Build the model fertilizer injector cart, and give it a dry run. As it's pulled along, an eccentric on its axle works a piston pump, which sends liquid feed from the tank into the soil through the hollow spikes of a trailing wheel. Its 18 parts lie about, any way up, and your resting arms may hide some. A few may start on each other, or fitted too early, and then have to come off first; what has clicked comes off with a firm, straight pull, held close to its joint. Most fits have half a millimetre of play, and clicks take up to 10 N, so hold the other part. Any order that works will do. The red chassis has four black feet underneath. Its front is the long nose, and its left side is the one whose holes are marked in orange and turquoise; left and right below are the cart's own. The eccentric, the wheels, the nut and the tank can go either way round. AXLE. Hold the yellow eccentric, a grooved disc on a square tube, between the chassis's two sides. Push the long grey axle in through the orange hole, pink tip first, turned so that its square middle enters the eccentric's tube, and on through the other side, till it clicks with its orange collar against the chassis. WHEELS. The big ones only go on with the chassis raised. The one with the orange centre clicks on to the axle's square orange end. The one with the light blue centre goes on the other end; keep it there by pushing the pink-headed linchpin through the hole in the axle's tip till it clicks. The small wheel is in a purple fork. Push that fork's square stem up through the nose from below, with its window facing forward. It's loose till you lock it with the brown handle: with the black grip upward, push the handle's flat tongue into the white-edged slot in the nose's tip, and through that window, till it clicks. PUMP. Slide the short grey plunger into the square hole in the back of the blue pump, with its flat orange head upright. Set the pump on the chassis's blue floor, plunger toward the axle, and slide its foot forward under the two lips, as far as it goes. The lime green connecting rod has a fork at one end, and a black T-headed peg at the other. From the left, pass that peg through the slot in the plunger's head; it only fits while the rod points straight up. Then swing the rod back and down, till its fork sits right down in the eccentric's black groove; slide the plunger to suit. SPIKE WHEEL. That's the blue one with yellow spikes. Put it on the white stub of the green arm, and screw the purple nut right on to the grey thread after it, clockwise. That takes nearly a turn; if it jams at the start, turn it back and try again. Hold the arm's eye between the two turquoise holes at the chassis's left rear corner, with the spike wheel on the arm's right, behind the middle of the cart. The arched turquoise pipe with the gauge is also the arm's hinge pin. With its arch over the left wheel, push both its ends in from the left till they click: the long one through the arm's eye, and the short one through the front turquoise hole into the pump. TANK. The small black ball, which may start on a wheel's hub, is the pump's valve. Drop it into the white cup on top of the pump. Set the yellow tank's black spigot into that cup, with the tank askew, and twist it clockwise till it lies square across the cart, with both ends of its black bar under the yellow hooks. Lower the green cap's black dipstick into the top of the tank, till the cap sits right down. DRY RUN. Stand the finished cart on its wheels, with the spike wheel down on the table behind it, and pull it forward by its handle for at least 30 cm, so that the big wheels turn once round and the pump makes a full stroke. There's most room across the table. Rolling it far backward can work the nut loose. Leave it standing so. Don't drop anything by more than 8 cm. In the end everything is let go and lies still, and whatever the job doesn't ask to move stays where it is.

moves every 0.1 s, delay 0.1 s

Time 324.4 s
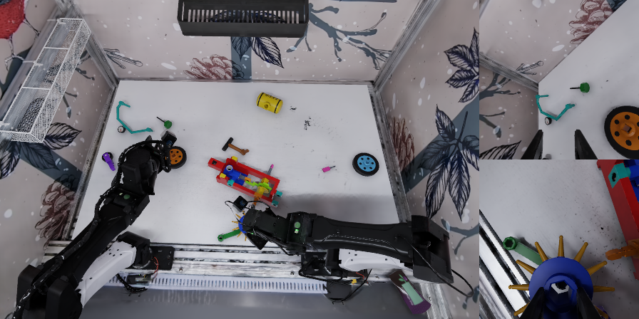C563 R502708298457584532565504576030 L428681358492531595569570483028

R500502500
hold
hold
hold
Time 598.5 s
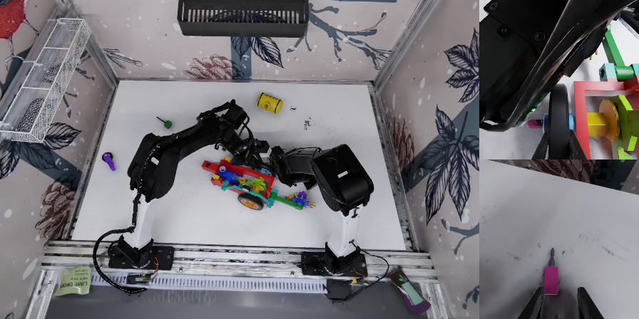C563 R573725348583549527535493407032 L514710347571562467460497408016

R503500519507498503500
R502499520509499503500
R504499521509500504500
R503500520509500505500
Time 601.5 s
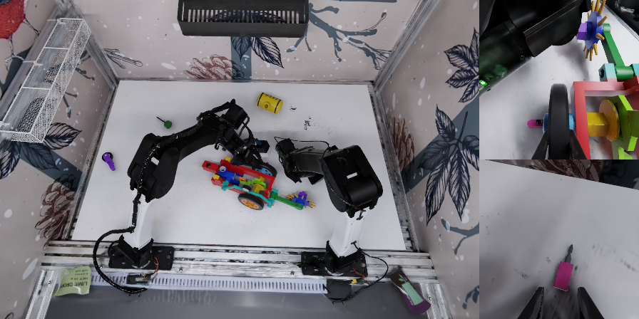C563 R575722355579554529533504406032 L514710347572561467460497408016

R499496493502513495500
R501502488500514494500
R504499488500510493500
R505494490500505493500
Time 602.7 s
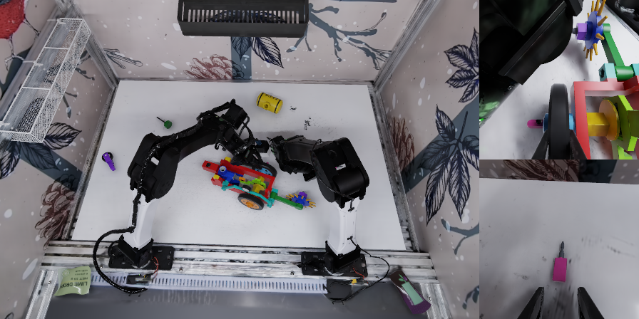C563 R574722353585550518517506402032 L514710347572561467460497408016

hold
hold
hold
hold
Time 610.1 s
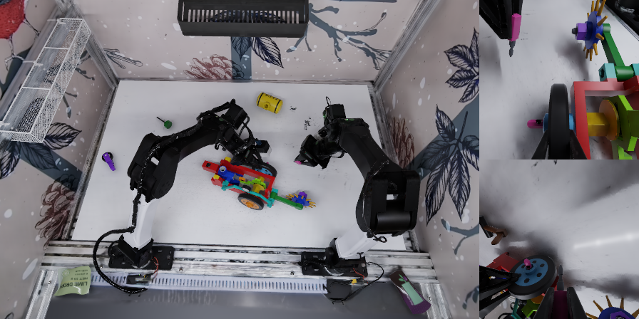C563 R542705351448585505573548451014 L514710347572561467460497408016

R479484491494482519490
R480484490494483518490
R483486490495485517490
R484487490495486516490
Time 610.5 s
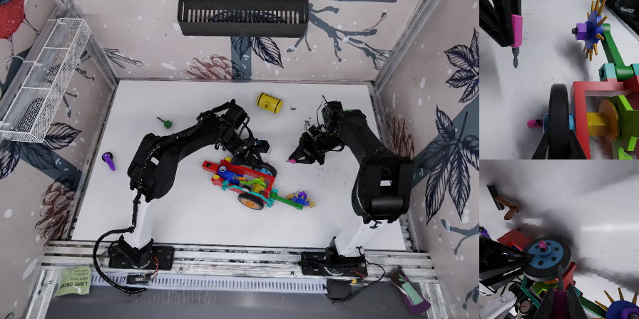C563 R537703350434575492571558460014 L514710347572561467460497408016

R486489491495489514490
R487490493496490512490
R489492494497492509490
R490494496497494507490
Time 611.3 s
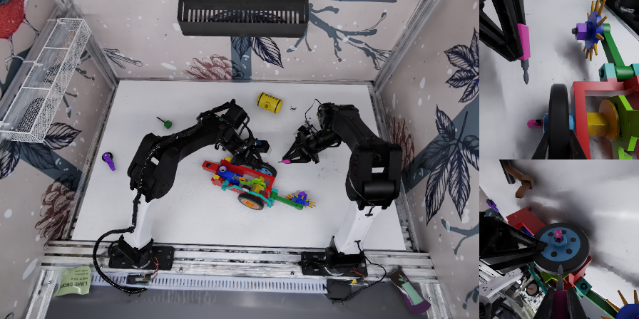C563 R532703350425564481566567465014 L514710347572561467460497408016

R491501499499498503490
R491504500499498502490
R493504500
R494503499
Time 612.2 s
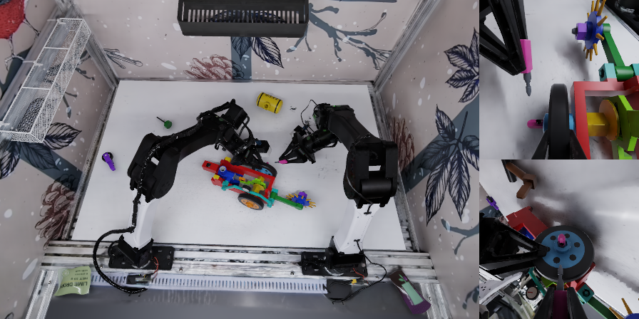C563 R530704350425563481565568467014 L514710347572561467460497408016

R498498498
R499496499
R500497500
hold
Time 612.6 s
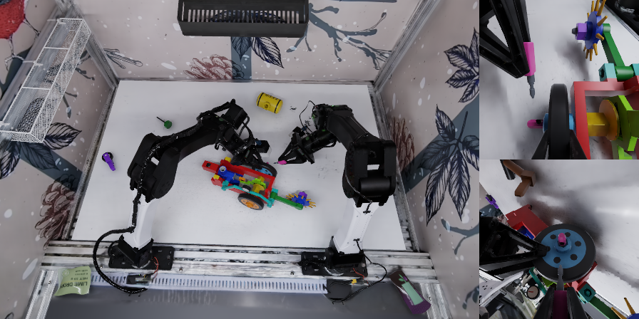C563 R529704350424562479565568466014 L514710347572561467460497408016

hold
hold
hold
hold
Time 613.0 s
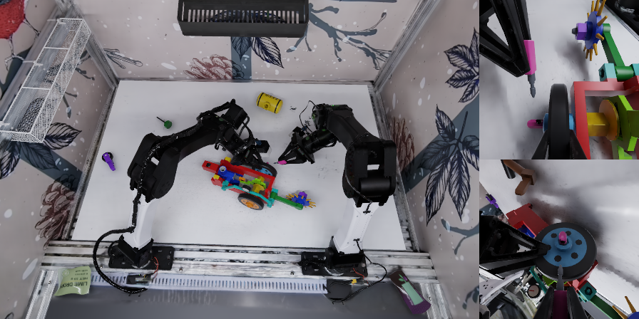C563 R529704349424562479565568466014 L514710347572561467460497408016

R498502500501501499490
R497503501500501497490
R495505501500502496490
R494507500500502494490
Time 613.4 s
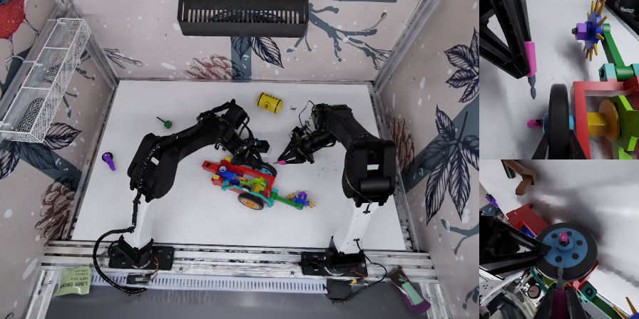C563 R528704349425562478565567465014 L514710347572561467460497408016

R494509502501502494490
R496511501501502494490
R499509501501502495490
R500510502501502495490
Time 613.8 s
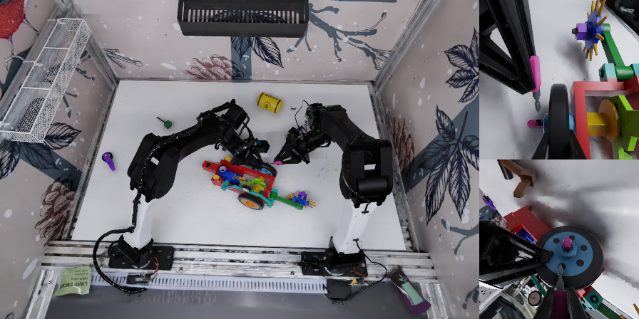C563 R525705350426564478567565465014 L514710347572561467460497408016

R499510502501502496490
R499509501501502496490
R499510501501501497490
R499511501501501497490
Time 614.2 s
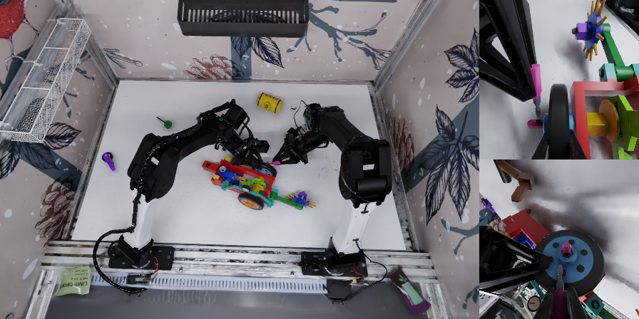C563 R524706350426564479567565464014 L514710347572561467460497408016

R500510501501501497490
R501509500500501497490
R502508500500501497490
R503508500500501497490
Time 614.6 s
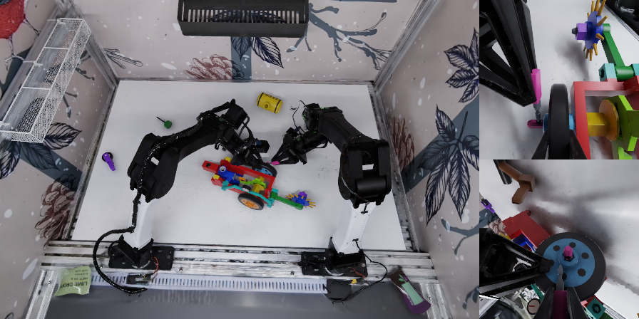C563 R524707350426564479567565465014 L514710347572561467460497408016

R502508500500501497490
R503508500500501497490
R502507500500501497490
R502505500
R501502500
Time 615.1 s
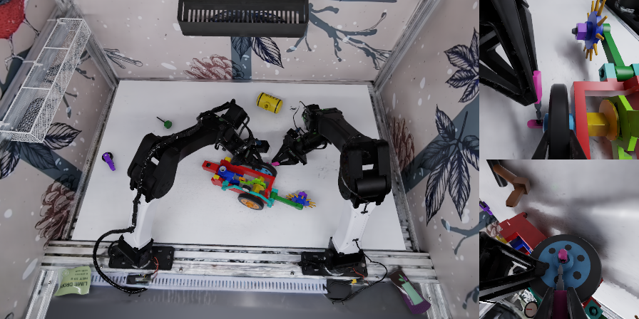C563 R524709350428566480568564464014 L514710347572561467460497408016

hold
hold
hold
hold
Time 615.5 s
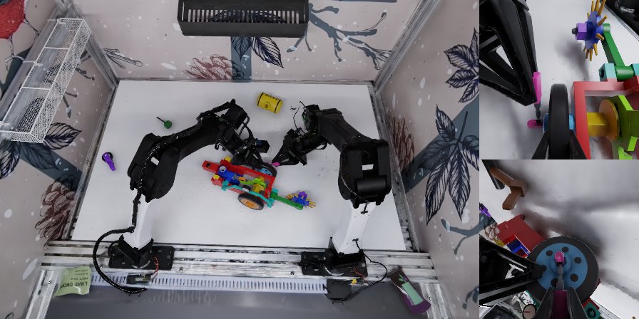C563 R524709350428567480569563464014 L514710347572561467460497408016

R499499500
hold
R498498500
R498498500
R499498500
R499498501
R499499501
hold
R499500502
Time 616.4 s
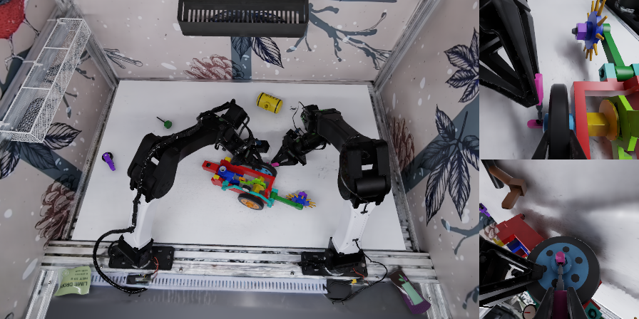C563 R524709350428567480569563464014 L514710347572561467460497408016

R498500501
R498501501
R498501501
R498502501
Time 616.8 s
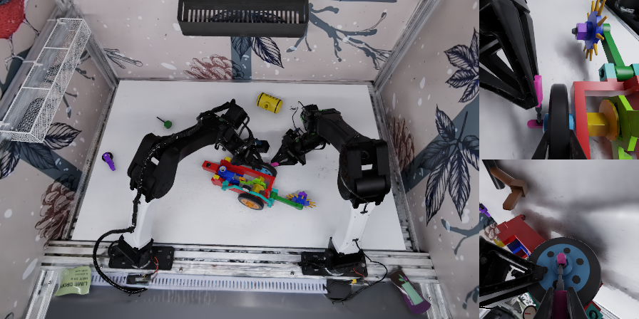C563 R524709351428567480569563464014 L514710347572561467460497408016

R498503501
R497504501
R497505501
R497504501
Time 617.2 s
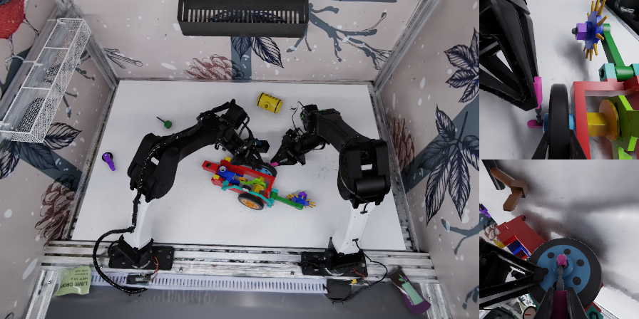C563 R523710351428567480569563464014 L514710347572561467460497408016

R497504502
R498503501
R498503501
R498503501
R498503501
R498503501
R498503501
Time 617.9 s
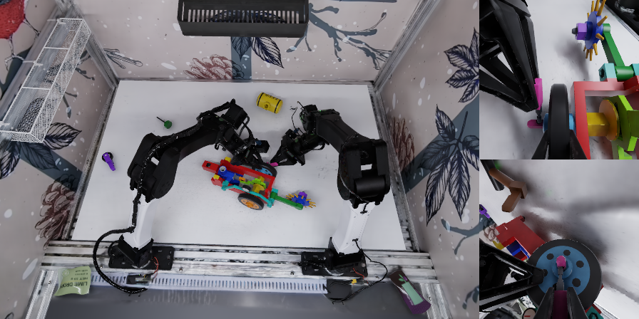C563 R523710351429567480569563464014 L514710347572561467460497408016

R498501501
hold
hold
hold
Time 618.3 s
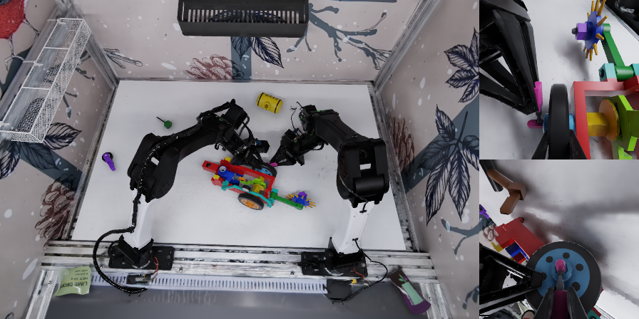C563 R523711351428567480569563464014 L514710347572561467460497408016

R499501500
R498504501
R497506501500499500490
R497507501
R498507501501498499490
R499507501
R499507501
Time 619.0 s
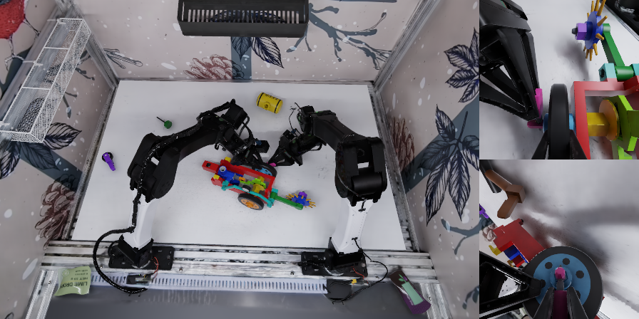C563 R521713352428567480569564465014 L514710347572562467460497408016

R499508501
R499508501501499498490
R498509501
R498510502
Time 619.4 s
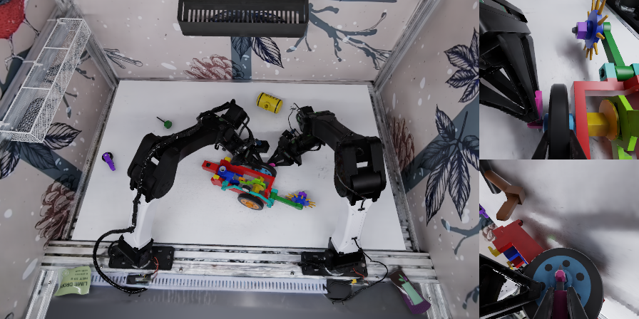C563 R521713352428566480569564465014 L514710347571562467460497408016

R497510502
R497510502
R497510501
R498510501
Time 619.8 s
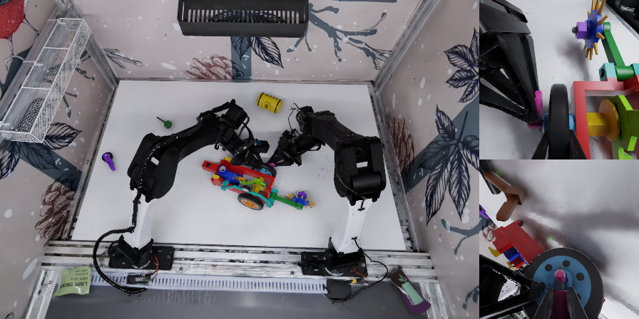C563 R521713352428566480569564465014 L514710347571562467460497408016

R498510501
R499508500
R500505500500499499490
R501502500
R502500499500500500490
R502497500
R503495499499501500490
R502497500
R502498500500500500490
R502498500
R502498500
R502498500
R502498500
R502498500
R502498500
R502498500
R501498500
R501498500
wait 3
R501499500500500500522
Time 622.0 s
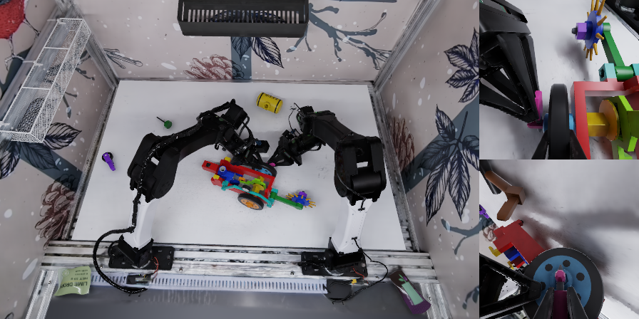C563 R521713352428566480569564465014 L514710347572562467460497408016

R501499500500500500522
R500499500500500500518
L499502500
L498502500
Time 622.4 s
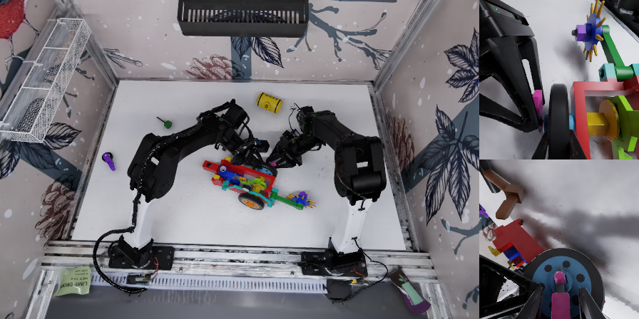C563 R521713351428566479569563465034 L514710347572561467460498409016

L498502500
R503497502 L499502500500500501522
R506494502 L499502500500500501522
R511490504 L498502500500500502519
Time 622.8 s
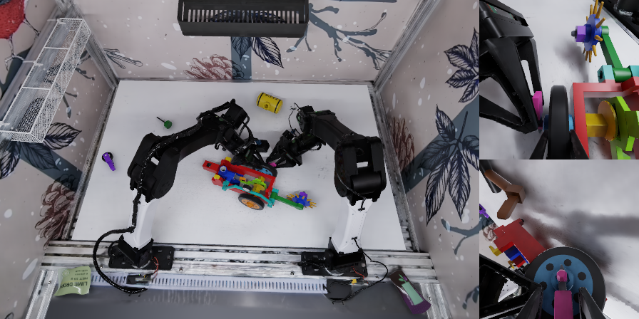C563 R522712352428566479569564465034 L515708346574558465459497409035

R514487503 L496507503503499504500
R513490501 L495509504503499505500
R512492499 L495509503503499505500
R510494497 L495509503503499505500
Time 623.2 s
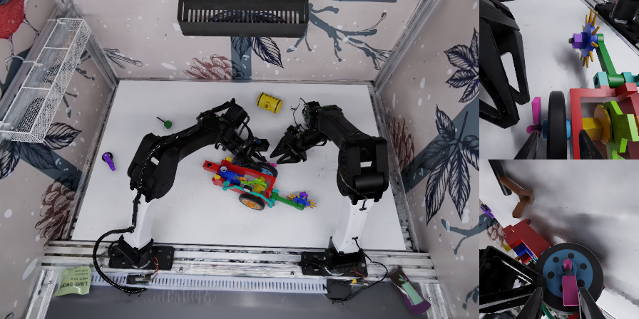C563 R525708354427566481568565465034 L515708346574558465459497409036

R509493498 L496508502502499505500
R509494499 L497506501501499503500
R508497499 L498504500
R508498499 L499502499
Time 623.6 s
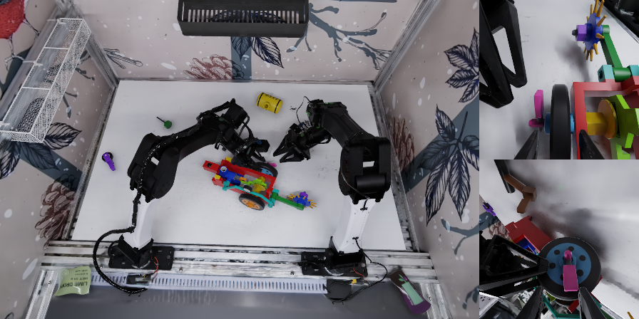C563 R527706354427566480568565466034 L514710347572561467460498408036

R508498499 L499502499
R508498499 L499501498
R506500498 L499501498
R504503497 L499501498
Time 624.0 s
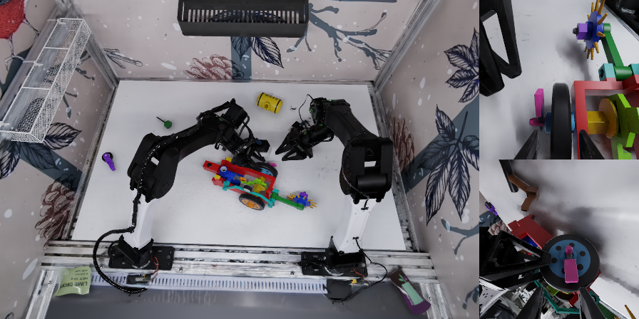C563 R529704355427565481567565466034 L514710347572561467460497408036

R503504497
R503504498
R503504498
R503504499
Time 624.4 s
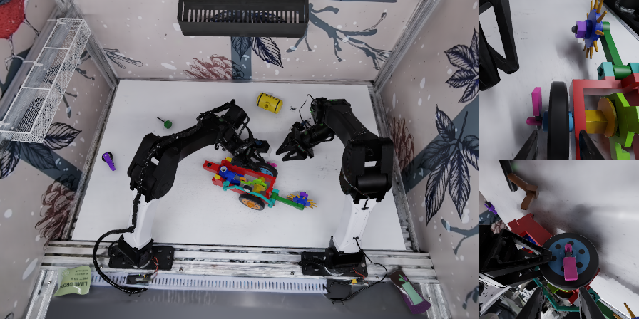C563 R529704354427566480568565466034 L514710347572561467460497408036

R502503500
hold
hold
hold
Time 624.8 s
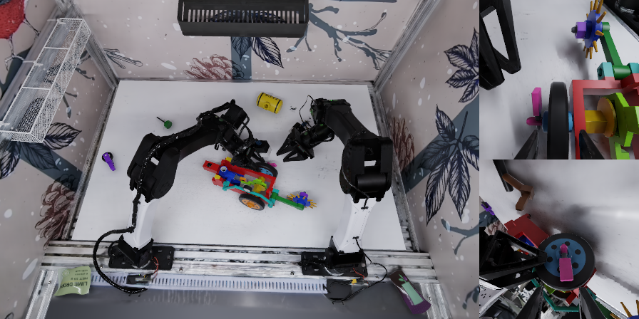C563 R530705354428566479569564465034 L514710347572561467460497408036

hold
L499499501
L498498501
L497496502
L496495502
R498495499501499499500 L495495502
R497490499503497498500 L495494501
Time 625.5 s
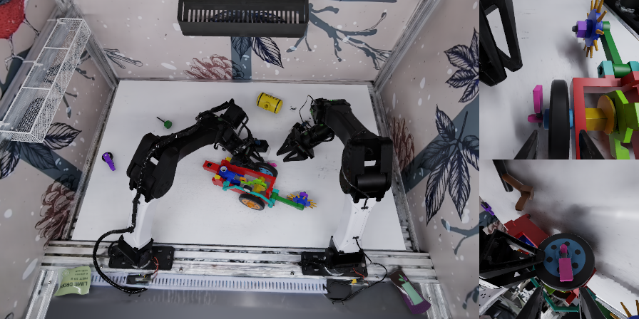C563 R530705354428566479569564465034 L513710348572561467461497408036

R494479498506493497500 L494491502
R491469496509489496500 L492489503
R486461492511484495500 L490486504
R484458488513481494500 L489484506
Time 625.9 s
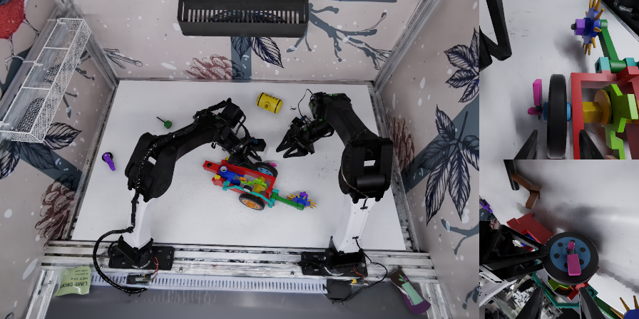C563 R528698356432570479573563476034 L510709348571562467461496408036

R485463486513480494500 L488481506
R486470485514479493500 L487480505501500499500
R488479486514479493500 L484479504500498499500
R488484487515479492500 L482478503500497499500
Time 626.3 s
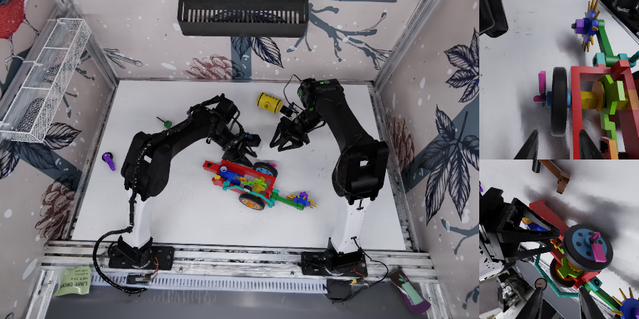C563 R522688354441578476580560501034 L506705351572562468462497408037

R488489489515479492500 L477479502499492500500
R487493490516479492500 L474482499498489500500
R487495491516478492500 L469487496497484501500
R488498492516478492500 L469489500498480501500
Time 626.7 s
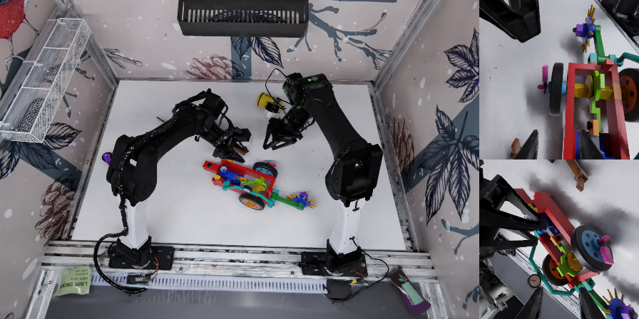C563 R517686352453585477581552527034 L497698350575561476471498404037

R487498494517478492500 L467494503498477501500
R487499496517479492500 L466498507499475502500
R486501497518479493500 L464504509499473503500
R485502499518479493500 L463508510499472503500
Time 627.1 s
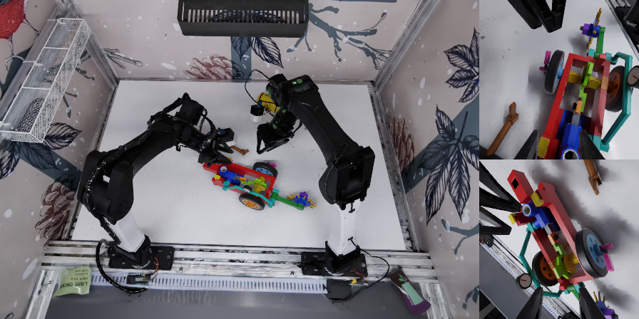C563 R512687349465591480576540551034 L485696348579561492494495400037

R485506501519479494500 L463509511499472503500
R484508503520479495500 L463510512500472503500
R484514504520479495500 L462509513500472503500
R484518504521479495500 L461509513500472502500
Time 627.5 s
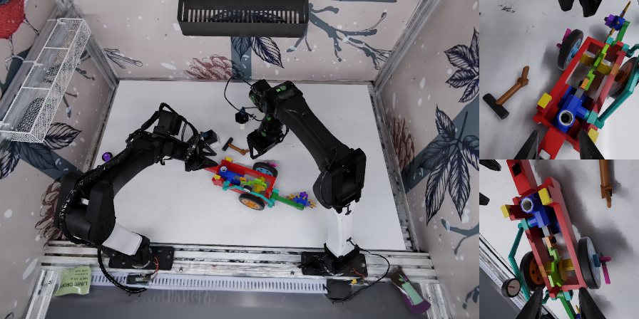C563 R507691348476596485565527571034 L473699347577563511520493402037

R484523505521480497500 L462509513501473502500
R483527506522481498500 L463509512501473503500
R485518509519486501500 L473507512501479503500
R483518512519487502500 L470506512501478503500
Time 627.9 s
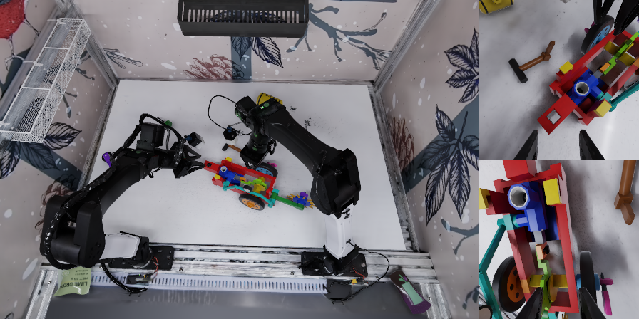C563 R504704345487599492550514585034 L462701348571564529543493410037

R482519513519487502500 L465507512500476502500
R486511511516491503500 L458510509499473503500
R488501509512494504500 L456509508500472503500
R490491511510498505500 L457509508500472503500
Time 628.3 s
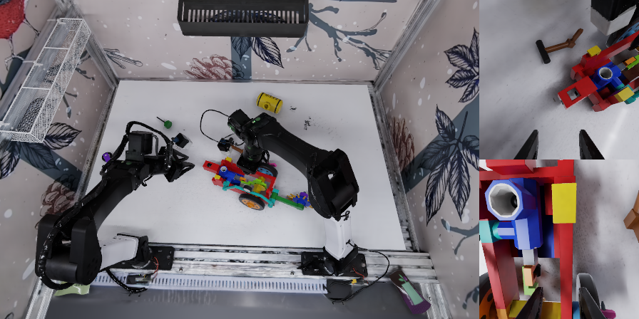C563 R502711346489599499541505591034 L451703348562566544563493423037

R492488509508499505500 L455509508500472503500
R494489506507500504500 L455509509500471503500
R495489504506500504500 L454508508500471503500
R496490502505500503500 L454508507500471503500
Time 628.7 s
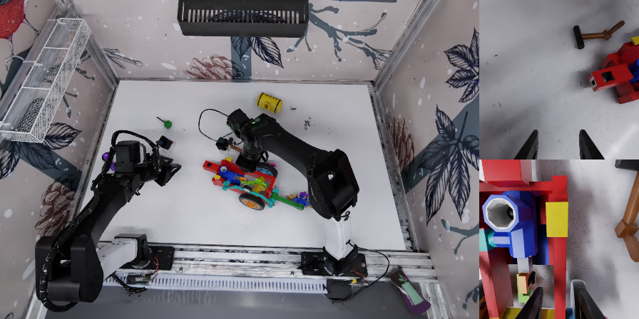C563 R501710348487599504541502591034 L438706348547567557581493442037

R497494500503500502500 L452508507500471503500
R498498500 L452508507499471503500
R499502499 L451508506499471503500
R500502499 L451507505500471503500
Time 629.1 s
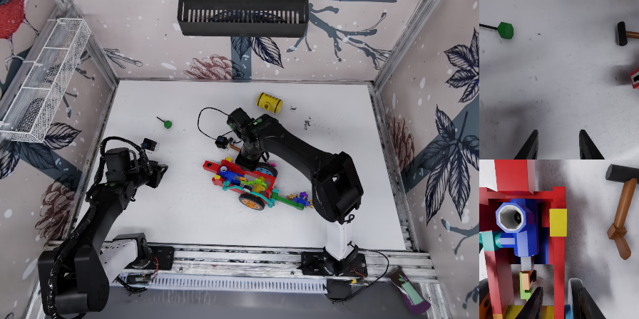C563 R500708348485599507540500592034 L425709348529569566594493466037

R501502499 L451507504500471503500
R501502499 L451506503500471504500
L450505504501470504500
L449505503501470504500
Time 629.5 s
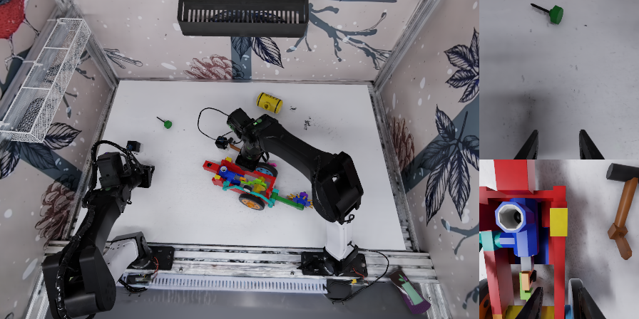C563 R500708348485599507540500592034 L413711348510571570599494491037

L448506502501470504500
L448506502500470504500
L449507502500471504500
L462505502500478503500
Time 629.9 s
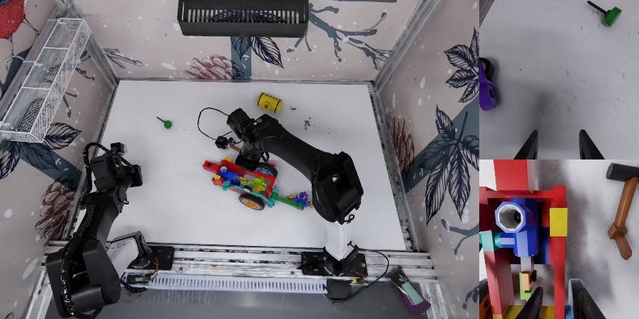C563 R500708348485599507540500592034 L400714348490572569598496518037

L464503502501479503500
L466501502501481504500
L466502502501481504500
L471500503501484504500
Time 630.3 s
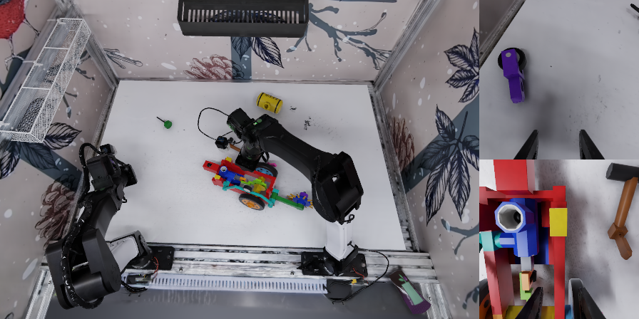C563 R500708348485599507540500592034 L392716347479573565594497534037

L474498504502486504500
L475497504502487504500
L476497505502487504500
L477497505502488504500
